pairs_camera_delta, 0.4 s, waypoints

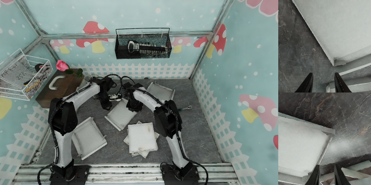R -29 131 820, -2 60 80, 96 23 -15, 25. L -226 105 837, 0 64 77, 43 70 -57, 34. Camera 796, 0 -62 -78

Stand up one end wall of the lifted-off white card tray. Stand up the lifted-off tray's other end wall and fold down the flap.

R: position x=+17 y=-30 z=+17 rotation rx=+3.8 ry=-14.3 rz=-17.3 grip=-1 | L: position x=-15 y=+20 z=-14 rotation rx=+2.9 ry=+13.8 rz=+17.1 grip=+1
